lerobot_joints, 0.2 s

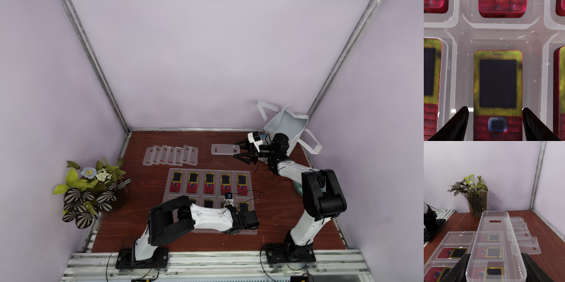R joints 8 100 55 48 -79 4, 365 -90 259, 6 100 -1, 100 -6 -3, 54. L joints -77 116 73 -40 -27 -73, 154 -49 17, 46 0 -89, -4 -100 -2, 62. Camera -127 56 903, 65 -5 -76, -4 -100 3
{"right_j1.pos": 7.9, "right_j2.pos": 99.8, "right_j3.pos": 55.4, "right_j4.pos": 47.6, "right_j5.pos": -79.3, "right_j6.pos": 4.3, "right_grip.pos": 58, "left_j1.pos": -77.2, "left_j2.pos": 115.5, "left_j3.pos": 72.7, "left_j4.pos": -40.5, "left_j5.pos": -27.2, "left_j6.pos": -73.5, "left_grip.pos": 66}

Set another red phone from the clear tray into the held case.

{"right_j1.pos": 7.9, "right_j2.pos": 99.8, "right_j3.pos": 55.4, "right_j4.pos": 47.6, "right_j5.pos": -79.3, "right_j6.pos": 4.3, "right_grip.pos": 14, "left_j1.pos": -77.2, "left_j2.pos": 115.7, "left_j3.pos": 72.9, "left_j4.pos": -40.5, "left_j5.pos": -27.2, "left_j6.pos": -73.5, "left_grip.pos": 24}
